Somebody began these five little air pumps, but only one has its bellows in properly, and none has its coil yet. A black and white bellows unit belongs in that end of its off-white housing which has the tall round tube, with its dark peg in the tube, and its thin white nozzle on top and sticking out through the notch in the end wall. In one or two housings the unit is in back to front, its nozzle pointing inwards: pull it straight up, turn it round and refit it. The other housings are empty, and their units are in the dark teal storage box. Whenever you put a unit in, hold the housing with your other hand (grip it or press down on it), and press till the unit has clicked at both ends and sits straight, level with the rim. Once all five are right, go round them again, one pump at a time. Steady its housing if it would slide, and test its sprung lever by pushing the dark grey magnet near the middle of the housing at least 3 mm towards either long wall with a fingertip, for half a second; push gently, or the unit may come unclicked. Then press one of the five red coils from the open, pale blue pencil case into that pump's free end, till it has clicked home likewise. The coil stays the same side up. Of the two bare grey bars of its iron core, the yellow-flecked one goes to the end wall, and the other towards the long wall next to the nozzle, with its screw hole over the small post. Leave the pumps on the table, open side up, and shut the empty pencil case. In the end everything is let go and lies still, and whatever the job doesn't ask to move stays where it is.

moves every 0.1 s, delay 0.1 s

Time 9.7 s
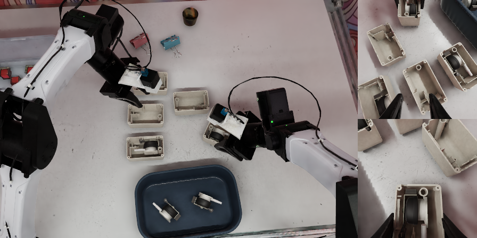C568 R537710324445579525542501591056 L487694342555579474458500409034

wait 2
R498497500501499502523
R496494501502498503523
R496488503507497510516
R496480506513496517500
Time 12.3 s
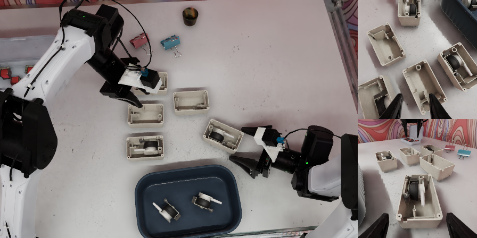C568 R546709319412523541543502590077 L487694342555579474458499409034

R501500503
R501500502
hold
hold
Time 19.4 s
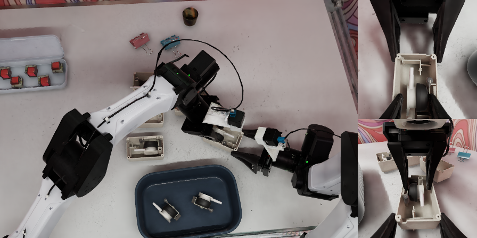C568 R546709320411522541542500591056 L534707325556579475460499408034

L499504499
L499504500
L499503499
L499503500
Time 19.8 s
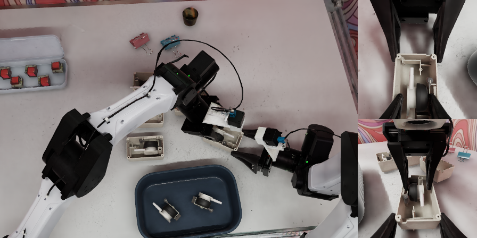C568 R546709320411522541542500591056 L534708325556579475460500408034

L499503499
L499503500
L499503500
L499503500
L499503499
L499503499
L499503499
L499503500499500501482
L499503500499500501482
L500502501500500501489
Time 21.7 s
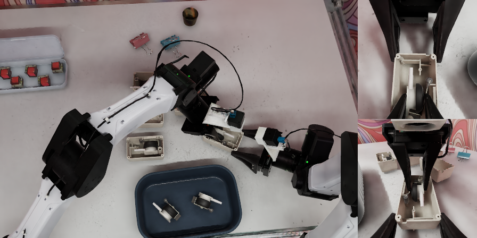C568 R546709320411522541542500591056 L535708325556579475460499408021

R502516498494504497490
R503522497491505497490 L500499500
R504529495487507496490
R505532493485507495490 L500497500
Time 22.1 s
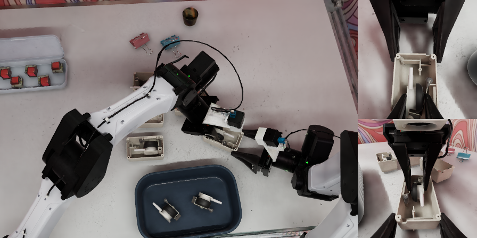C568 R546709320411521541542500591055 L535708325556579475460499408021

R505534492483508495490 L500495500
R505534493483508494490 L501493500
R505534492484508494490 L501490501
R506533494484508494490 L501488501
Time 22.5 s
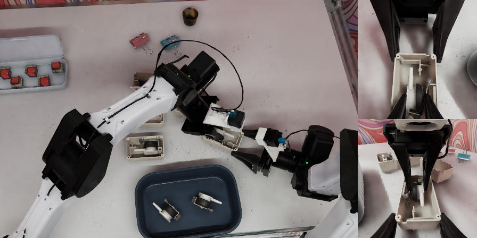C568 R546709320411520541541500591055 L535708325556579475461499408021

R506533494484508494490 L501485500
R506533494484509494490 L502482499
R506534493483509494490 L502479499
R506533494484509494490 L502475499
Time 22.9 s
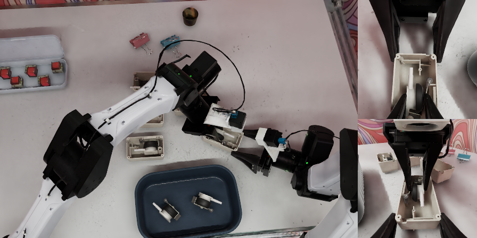C568 R546709320411520540541499591055 L534708325554581476461499408021

R506533494483509494490 L502471499500501497500
R506533494483509494490 L502466499500501496500
R506533495483509494490 L502463499499501496500
R506533495483509494490 L502463499499501495500
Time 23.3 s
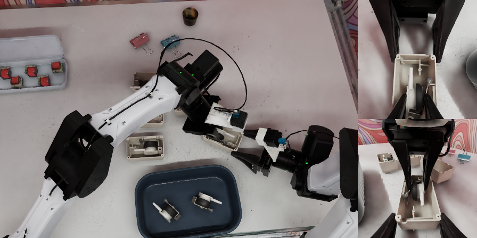C568 R546709320411519540541499591055 L534707325552582476461498408021

R506533495483509494490 L502469499499501495500
R506533495483509494490 L503476499500501495500
R506533494483509494490 L504477501500501494500
R506533495483509494490 L505478502501501493500
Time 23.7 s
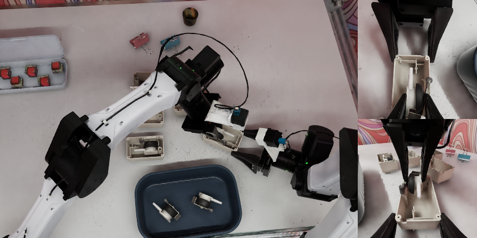C568 R546709320411519540541499591055 L534703324551582474461496408021

R506533495483509494490 L506478502501501493500
R506533494483509494490 L506479503502501493500
R506533495483509494490 L506479503501501493500
R506533494483509494490 L506480503502501493500
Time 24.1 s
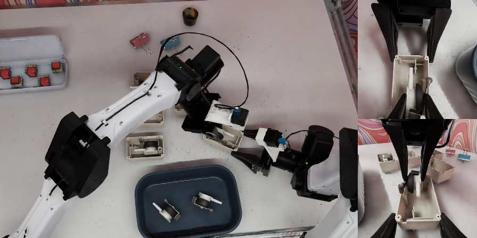C568 R546709320411519540541499591055 L533702324551582474461495408021

R506533495483509494490 L505482502502501494500
R506533494483509494490 L503486501502501496500
R506533494483509493490 L503488501502500496500
R506533495483509494490 L502492501
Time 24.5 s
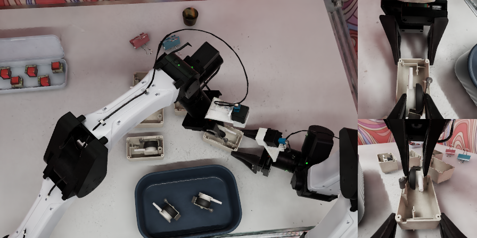C568 R546709320411519540541499591055 L534699324554580474460497408021

R506533495483509494490 L501496501
R506533494483509494490 L499503500
R506533494483509494490 L498508499
R506533494483509494490 L498508499498500503500
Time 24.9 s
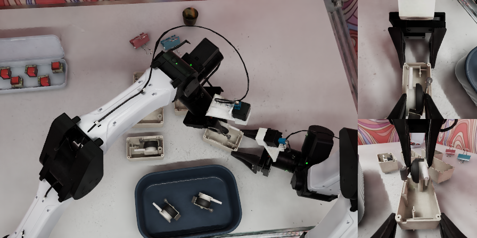C568 R546709320411519540541499591055 L535695325557579476460501408021

R507533495483509494490 L498506499
R506533495483509494490 L499505500
R506533494483509494490 L499506500
R506533494483509494490 L500505501
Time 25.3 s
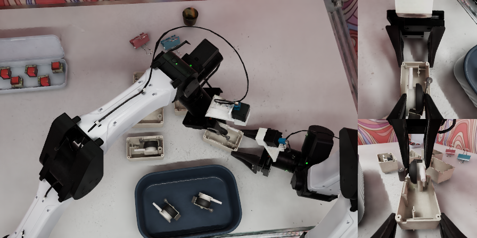C568 R546709320411519540541499591055 L535695324556579475460500408021

R506533494483509494490 L500507500
R506533494483509494490 L500508500
R506533495483509494490 L499508500
R506533494483509494490 L499506500
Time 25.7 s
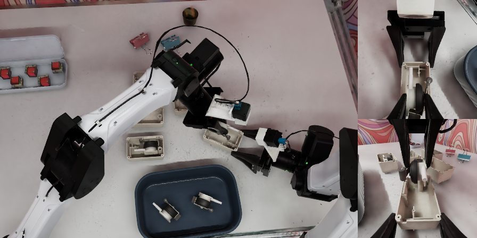C568 R546709320411519540541499591055 L535696325556579475460499408021

R506533494483509494490
R506533494483509494490
R506533495483509493490
R506533494483509494490
R505528495486507495490 L499496501
R504523496488506495490 L498494502
R503514498492504496490 L498492503501499499500
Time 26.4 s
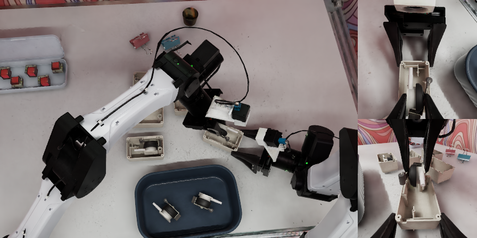C568 R546709320411519540541499591055 L535697324555579474460498408021

R502505499495502498490 L497490504
R501503500496502498490 L496489504502495498500
R501500501498502498490 L495487504503492498500
R501499502499502498523 L489484501504486497500
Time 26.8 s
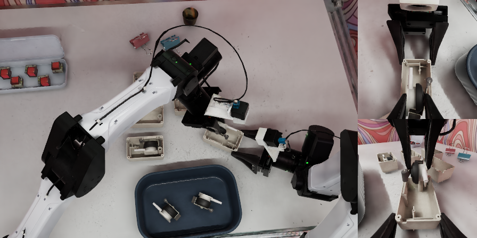C568 R546709320411521541541500591055 L534698325555580475461498408021

R501499502499502498523 L485475501506481496500
R501497503499501495516 L479468500507474495500
R499491504502499494500 L476464502507469494500
R497488506502498490500 L470467500506463494490
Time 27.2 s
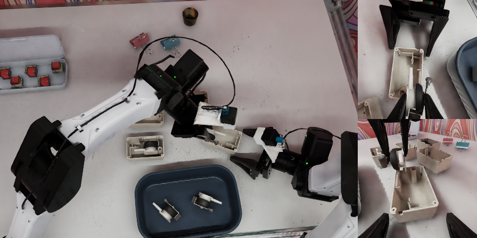C568 R548713319414528543546505588077 L526697321556581484477497403021

R495488508500498486500 L465470499505460495490
R494491508495498481500 L464474496505460496490
R494493507491499478500 L466474496505462496490
R494496506487499474500 L475478496504470496490
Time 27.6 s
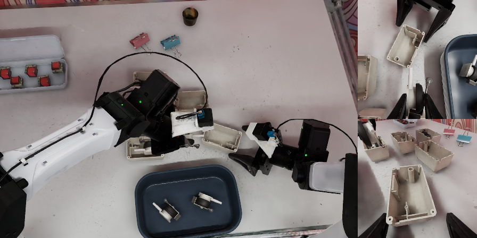C568 R547711321419541543547500588077 L514692316557582503508498400021

R495498504484500470500 L483482495503478496490
R495497503482501466500 L493488499503486496490
R495496502481502463500 L498492501503492496490
R494495502479502461500 L501492503503495496490
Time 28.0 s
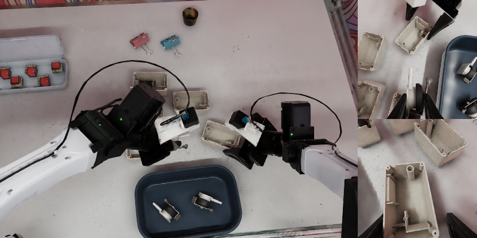C568 R543711324439572532544497590077 L506688313554582517531499405021

R494496501478503461500 L502491503504497496490
R494499499478504464500 L502491502504497497490
R494501495478504466500 L502491502504498497490
R495498493482503476500 L502492501503499497490
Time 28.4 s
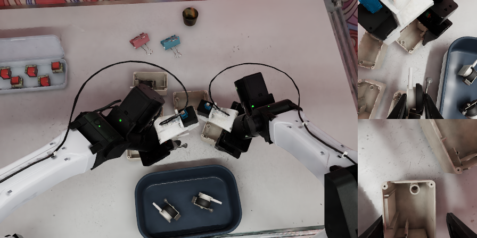C568 R538711326474595516540495592077 L506688313554582519534499406021

R494495492486503484500 L502494501502499497490
R497493491491503493500 L501497501
R496492495496503498500
R494491499499502502500
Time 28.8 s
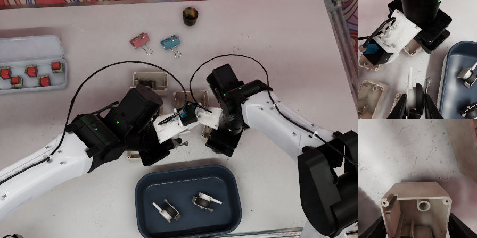C568 R538712324494600503540500592077 L506686314556580522535501406021

R490491502501501504500
R489491504501501505500
R488491505502501505500
R489491505502501505500
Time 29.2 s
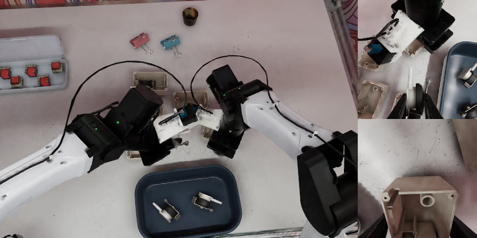C568 R539712323496600502541500591077 L506686314557580522535501406021

R491493504501501504500
R493495502501500504500
R496496501
R498498500
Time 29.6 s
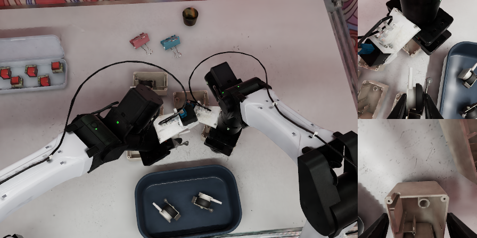C568 R537711324494600503542500591077 L506686314557580522535501406021

R499498500
R500498501
hold
hold
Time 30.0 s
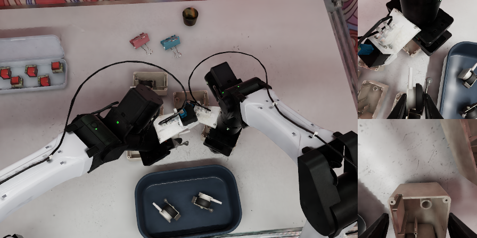C568 R536711324492600502542501591077 L506686314557580522535501406021

hold
hold
hold
R501502499
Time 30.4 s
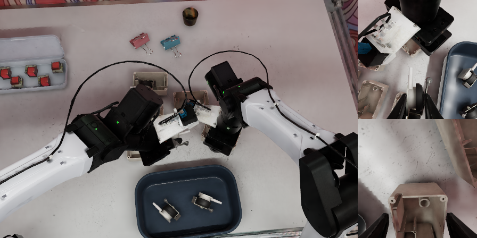C568 R536710325492600503542500591077 L506686314557580522535501406021

R501502499
R501502499
R501502498
R501502498
R501501499 L500500499500500501504
L500500499500500501490
L500500500500500501493
L500500500500500500493
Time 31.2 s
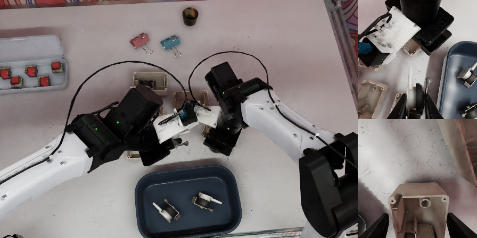C568 R536710324492600503541500591077 L506686314556580521535500406021

L501500500501500500493
hold
R500500500500500499471
R500500500500500499471
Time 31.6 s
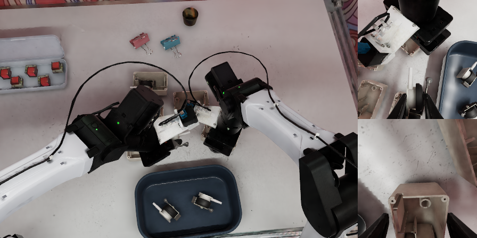C568 R536710324492600503541500591070 L506686313556580521535500406021

R501500500500500499484 L500500502
R501500500499500499493 L500499502
R501500500499500499493
R500500500500500499493
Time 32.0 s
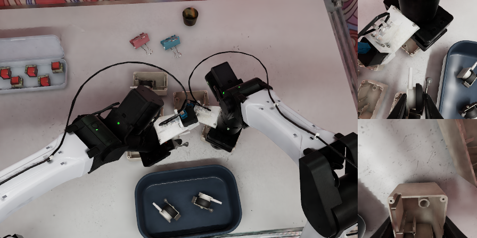C568 R536710324492600503541500591056 L506686314556580522535501406021

R500497500
R500494500
R500490500500502500490
R499486502
R499485503501512500490
R499486504501521500490
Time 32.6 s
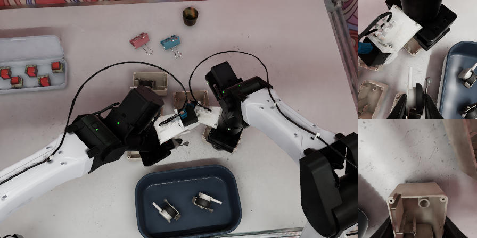C568 R537710323493600501541502591056 L506686314556580522535501406021

R499489504500538500490
R499491503499551499490
R499493504500563499490
R499495504500571498490
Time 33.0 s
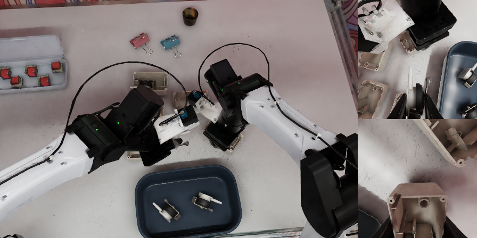C568 R537708323495600501564503577056 L507686314556580522535501406021

R500497503500576498490
R500497503501578498490
R501499504501578497490
R501500504502579497490
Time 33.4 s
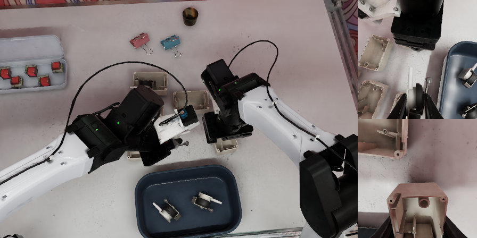C568 R537707323499600502599501511056 L507686314556580522535501406021

R501501504503579496490
R502503503503578496490
R503503504504573496490
R505503505504569496490
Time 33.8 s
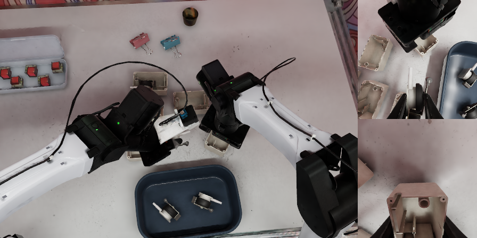C568 R536706323502600502582499442056 L507686314556580522535501406021

R506505506504555496490
R506507506504542496490
R506509505503526496490
R506511505502515497490
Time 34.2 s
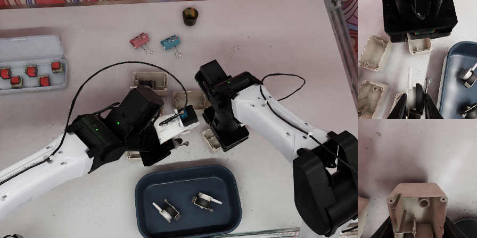C568 R537707323505600501544499410056 L507686314556580522535501406021

R506511504502508497490
R506511503501505497490
R506510501500504497490
R506509501500503496490
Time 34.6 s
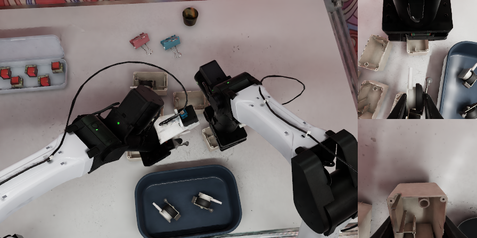C568 R536708324505600502537500407056 L507686314556580522535501406021

R506509500500502496490
R505508500500502497490
R506508501500502497490
R505507500500502497490
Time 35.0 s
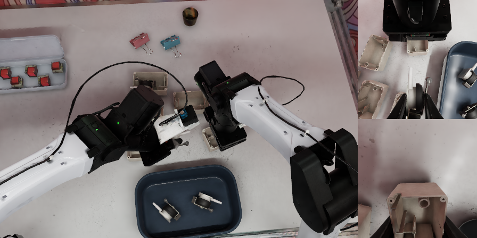C568 R537709324506600502536500407056 L507686314556580522535501406021

R504504500
R502502500
hold
hold
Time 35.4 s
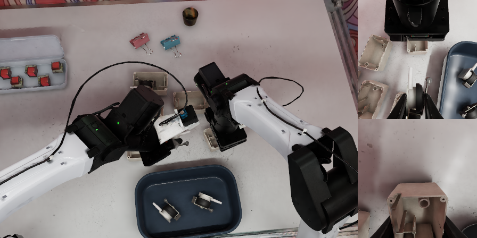C568 R538710325508600503534500406056 L507686314556580522535501406021

hold
hold
hold
R498500498499499502522
R497499497498499503522
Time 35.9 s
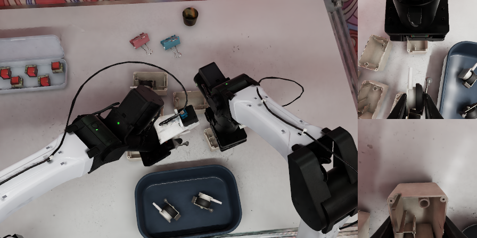C568 R538710325508600503534500406058 L507686314556580522535501406021

R496496497495498512516
R494492499493497521500
R499489502490497534500
R502487504489496544500
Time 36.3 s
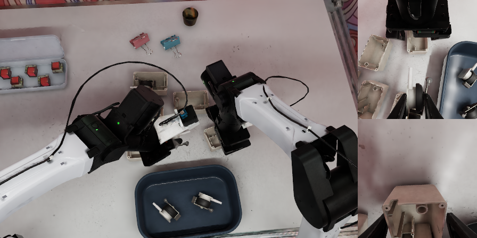C568 R539711325499600497533498406077 L507686314556580522535501406021

R505488505490495547500
R505491505491495547500
R501496501492494536500
R498496501494495527500
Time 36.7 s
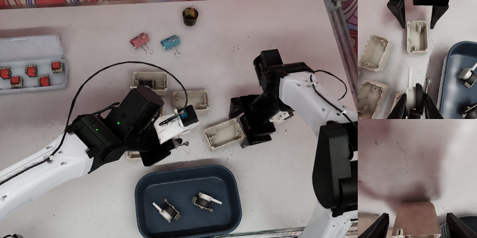C568 R547711328467593488529498404077 L507686314556580522535501406021

R492489502498495518500
R489485503501496513500
R490486503502497509500
R491488503502497507500
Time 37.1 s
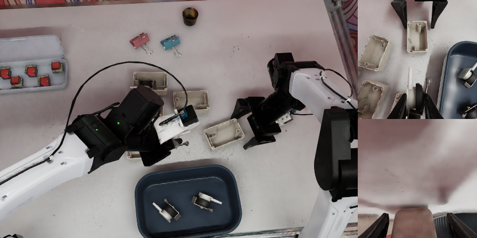C568 R549713327451585480532496405077 L507686314556580522535501406021

R493488504502498506500
R493489504501499506500
R494491503501499505500
R496494501500499503500
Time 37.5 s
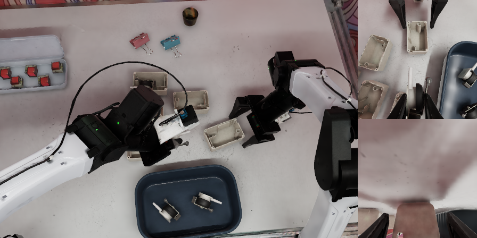C568 R547711328449584480533498406077 L507686314556580522535501406021

R498498500
hold
hold
hold
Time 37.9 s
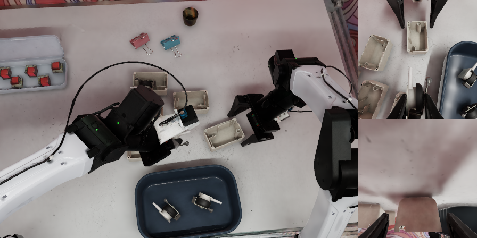C568 R546709328446582480534499406077 L507686314556580522535501406021

hold
hold
hold
R501500500500500500471 L506502503
R501500500501500500471 L513503506
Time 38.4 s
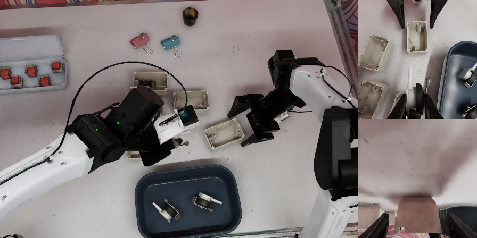C568 R546710328446582480534499406070 L507686314556580522535501406021

R501500500501500500484 L528508512
R500500500500500500493 L543513517
R500501500500500500493 L557520522
R500501500501500500493 L563523524
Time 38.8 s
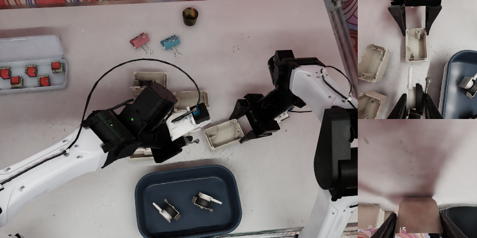C568 R546710328446582480534499406056 L512687316557580521533501406021

L561521524500497500490
R500502500 L556519523500497500490
R500502500 L541515518500497500490
R500502500 L530514514500497501504
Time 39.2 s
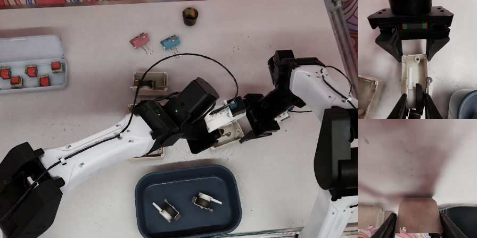C568 R546710328446582480534499406056 L534693323557579521532501405021

R500502500 L515513508499497502500
R500502500 L507512505499498503490
R501502500 L502512503498498503490
R502502500 L501513503498498503490
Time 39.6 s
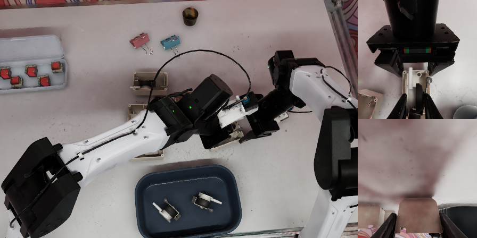C568 R546710328445581480534500406056 L539693325558578522533502406021

R502502500 L501513502498498503504
R502502500 L501513502498498503500
R502502500 L500512502499499503490
R502502500 L500508501
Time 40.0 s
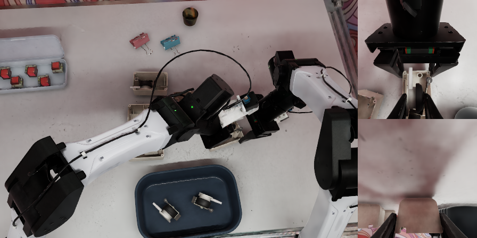C568 R546710328445581480534500406056 L539695326557579522534501406021

R502502500 L500502500
R502502500
R502502500 L501498500
R502502500
